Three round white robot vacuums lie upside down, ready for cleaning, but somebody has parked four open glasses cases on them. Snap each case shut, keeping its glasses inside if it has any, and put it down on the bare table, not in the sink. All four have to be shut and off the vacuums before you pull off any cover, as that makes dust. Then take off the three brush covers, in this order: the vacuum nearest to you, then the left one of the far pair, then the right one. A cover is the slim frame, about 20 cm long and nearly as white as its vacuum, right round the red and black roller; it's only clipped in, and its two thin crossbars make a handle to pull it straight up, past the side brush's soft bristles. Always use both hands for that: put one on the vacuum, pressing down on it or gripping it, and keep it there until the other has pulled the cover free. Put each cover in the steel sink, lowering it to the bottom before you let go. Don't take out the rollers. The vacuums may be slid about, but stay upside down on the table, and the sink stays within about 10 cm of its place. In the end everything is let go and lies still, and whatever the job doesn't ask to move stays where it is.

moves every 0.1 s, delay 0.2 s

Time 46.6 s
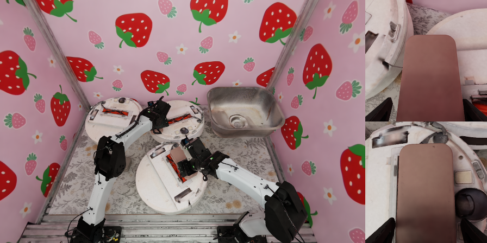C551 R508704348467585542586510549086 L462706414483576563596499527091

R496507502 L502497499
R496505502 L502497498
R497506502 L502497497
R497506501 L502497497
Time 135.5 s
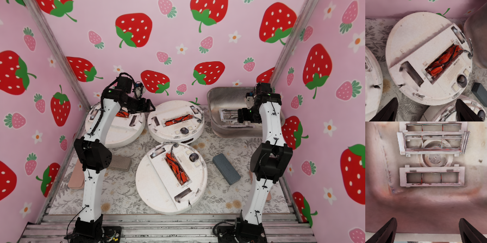C551 R587685399501593537600499501082 L459680416556573541583454468076

L500497499
L500497499
L500497499
L500497499
L500497499
L500497499
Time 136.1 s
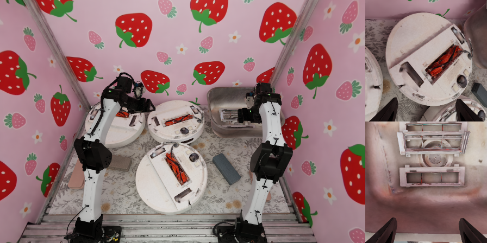C551 R587685399501593537600499501082 L459679416556572541583454468076

done
